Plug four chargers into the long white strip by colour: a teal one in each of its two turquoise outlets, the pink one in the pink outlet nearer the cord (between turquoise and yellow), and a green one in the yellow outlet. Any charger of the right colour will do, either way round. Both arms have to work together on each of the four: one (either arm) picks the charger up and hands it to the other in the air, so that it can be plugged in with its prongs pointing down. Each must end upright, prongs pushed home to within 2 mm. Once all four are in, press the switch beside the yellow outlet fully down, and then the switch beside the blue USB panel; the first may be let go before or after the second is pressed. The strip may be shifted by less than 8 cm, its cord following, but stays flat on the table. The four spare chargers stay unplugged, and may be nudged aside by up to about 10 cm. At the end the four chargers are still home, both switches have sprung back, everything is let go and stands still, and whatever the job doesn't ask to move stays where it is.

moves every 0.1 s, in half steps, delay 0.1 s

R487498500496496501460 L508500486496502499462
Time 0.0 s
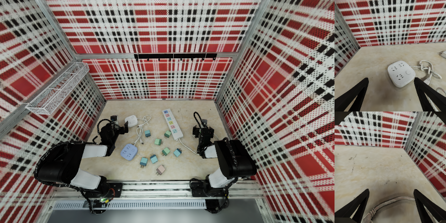C551 R561682360527534590596487476096 L408676368499528596600505500096

R477494500492494501460 L515502471491502499462
R453486500484488502473 L530502447484506497480
R437474504481484505493 L540500430480506497500
R446474505482486504500 L534504436478506497500
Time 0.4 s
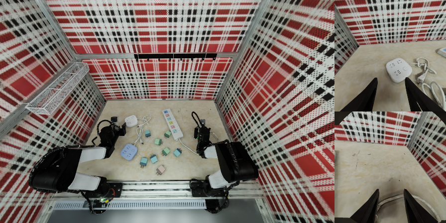C551 R557682360523539589597486481052 L410676364501532595600504497059

R448488498476486504500 L532518431471504498500
R443502491470486505500 L529532423465502498500
R433498490468482505500 L537536410463504498500
R449492493476486504500 L523532430470502498500
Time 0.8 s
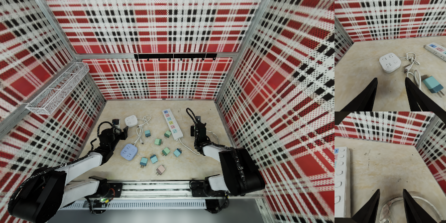C551 R548679361515548587599485491050 L418673354507539592600502492059

R450490491474488505500 L521534429468500499500
R447492488472486504500 L522538422464500500500
R433484490470484507500 L534530411464502500500
R448484491479486506500 L520518431472500500500
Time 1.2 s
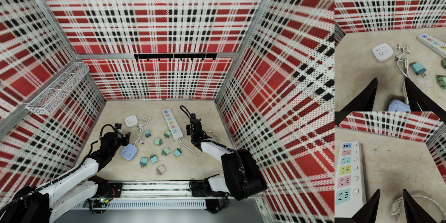C551 R539677361507558581599486501050 L424676342512550586599499487059

R449490489476488504500 L517516434471498502500
R446496486472486504500 L520510431470498500500
R433488490470482505500 L533502420470502500500
R448492491474486505500 L520498437478498499500
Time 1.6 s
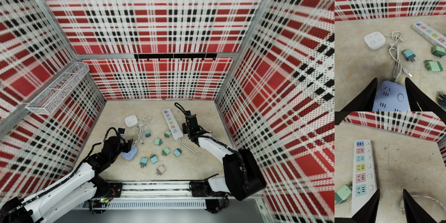C551 R530674361500566575599489510050 L430678331516561577598496482059

R450500486472486504500 L513502438477496500500
R447504483469486503500 L515506431473494501500
R433496486467482503500 L526500420472498500500
R445494488474486503500 L517494441480496499500
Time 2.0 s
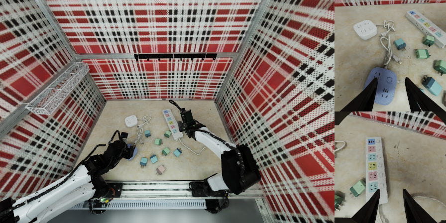C551 R520671361492575566598493521050 L438679318521571567597492478059

R454496485474488503500 L510498441479492501500
R459500481473488501500 L513498436477494502500
R453498483473488501500 L526496425475498501500
R460498485479490501500 L514496444481494501500
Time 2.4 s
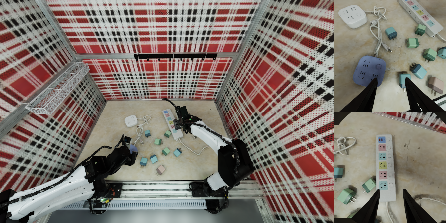C551 R512669361487581557596496528050 L444679307524578557596488475059

R473500484482492502500 L505502449482492502500
R484504485485494501500 L503504454484492504500
R488502490487496500500 L508500457484494504500
R486500492490496502500 L509498465488494502500
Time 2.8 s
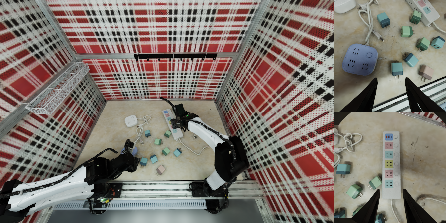C551 R509669360485584551595498531050 L447680298525584549596486475059

R485496495492496501500 L505496473491494503500
R488498496494498502500 L501496478492496503500
R488498496494498502500 L497500486493494505500
R488498496494498502500 L495504491496496506500
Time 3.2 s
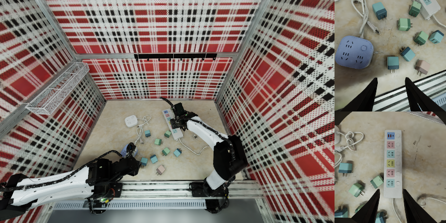C551 R508669360484585549595499532050 L448681295524586545596486477059

R488496496494498502500 L495508493494498506500
R486496497494498502500 L497510492496498506500
R486496497494498502500 L497512492494498506500
R489498498 L498510494496498506500
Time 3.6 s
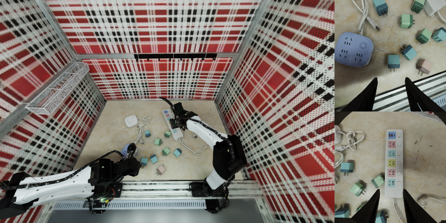C551 R507669359483586548594500533050 L448683294521588543597487478059

R490498497 L497506497
R493498498 L497500497
R493498498 L497498497
R495498498 L495500498
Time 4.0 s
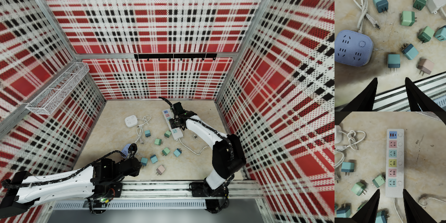C551 R506669359483586547594501533050 L449684294521588543597488478059

L495498498
L495498498
L495498498
L496498499
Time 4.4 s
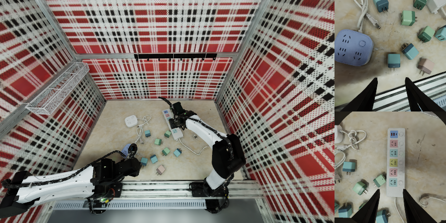C551 R506669359482587546594501533050 L448684293520588542597488479059

hold
hold
L501496502
L503496501
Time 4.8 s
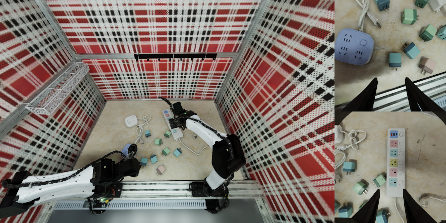C551 R506669359482587546594502533050 L448684293519589542597489479059

hold
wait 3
L509510514503502503500
L518522525506502504500
L531536538506502506500
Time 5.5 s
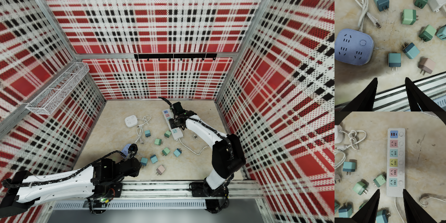C551 R506669359482587546594502533050 L448685293519589542597490479059

L539542550510504505500
L539542550510504505500
L537540548512506504500
L525538533508504504500
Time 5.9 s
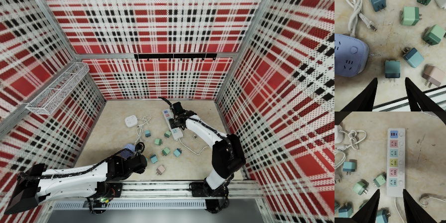C551 R506669359482587546594502533050 L454692299514589544597496478059

L515540522502504506500
L505540513498502507500
L497542510496502508500
L496538506496502508500
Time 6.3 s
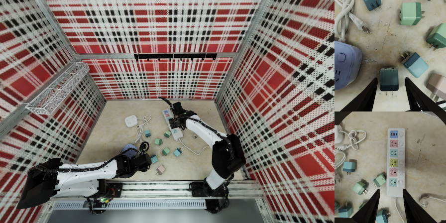C551 R506669359482587546594502533050 L456697302512589544597499477059

L494534502496502508500
L491528499496502506500
L491524499496502506500
L491518499
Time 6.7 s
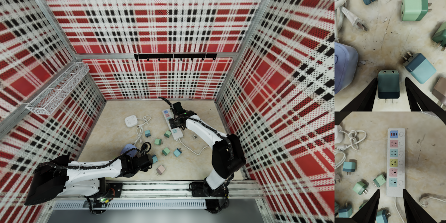C551 R506669359482587546594502533050 L457700302510590543597501477059

L489516500
L489514500
L489514500
L490514497497502503460
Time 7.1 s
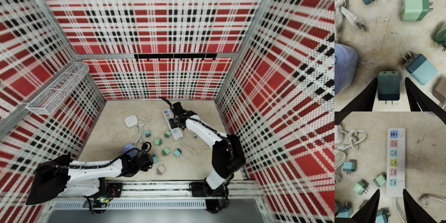C551 R506669359482587546594502533050 L457701303509590543597501477059

L492512495497502503460
L494506496496502501461
L494508496496500501462
L494506496496500501462
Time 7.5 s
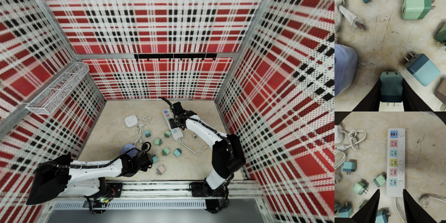C551 R506669359482587546594502533050 L456701303509590543597501476039

L494506494499500503462
R495498498496498501500 L494484494503500497490
R490496495495496504500 L494460496507500491490
R481490488488492509500 L497430499513500483490
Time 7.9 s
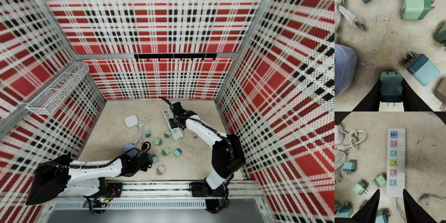C551 R505668360482587546594502533050 L455701302510590543597501476039

R477490478483490511500 L506402504518500474490
R481492477482490509500 L511410507519500476490
R475492467475488513500 L518422527526508478490
R468492459468484516500 L528430547532514478490
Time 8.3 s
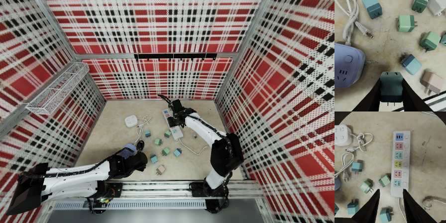C551 R502666359475588541592509537050 L456690302521585548596491474039

R459488453463480520500 L539430567540520475490
R456486448459478521500 L548426580546526468490
R458486443457478522500 L561422584547530466490
R457486439455476523500 L569418585550534463490
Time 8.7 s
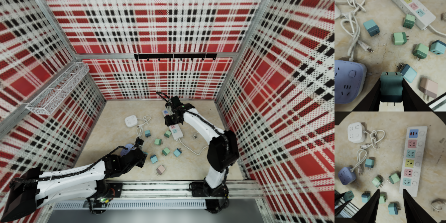C551 R495662356464589528588522542050 L457687310530577556593488466039

R458486437456476525500 L580408584551538460490
R457484435456476525500 L581406583553540459490
R460482436456478525500 L581404581553538459490
R464482441459480521500 L575402573551536460490
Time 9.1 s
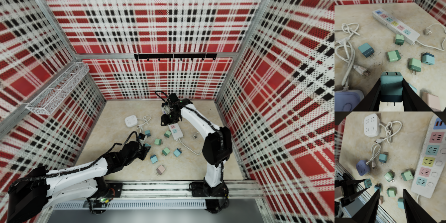C551 R487659351450587507579542545050 L464682324549561562585484449039

R472484446466482517500 L568404558546532464490
R480488450471484513500 L560406548543528465490
R484490455474486511500 L551410541540524469490
R486492462478488510500 L545418537537520472490
